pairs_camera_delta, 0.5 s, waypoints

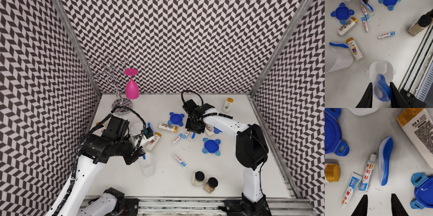R 181 132 936, 2 46 89, 96 24 -15, 31. L -88 181 673, 49 30 81, 49 68 -55, 26. Camera 887, -2 -63 -78

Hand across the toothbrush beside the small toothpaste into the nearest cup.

R: position x=+9 y=+6 z=+14 rotation rx=+1.6 ry=+7.3 rz=+3.3 | L: position x=+0 y=+2 z=+1 rotation rx=-0.2 ry=+0.0 rz=+0.0 grip=-10
